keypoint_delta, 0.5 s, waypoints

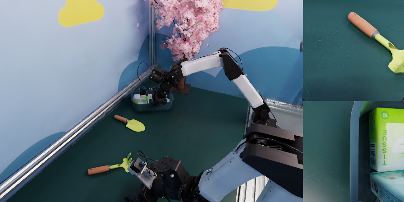R 12 597 855, -41 90 16, -9 -21 97, 5. L -57 593 371, -80 47 37, 40 -4 91, 95. Camera 651, 0 56 83, 100 0 0

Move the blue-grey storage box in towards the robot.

R501470502501500501502503491 L500500500
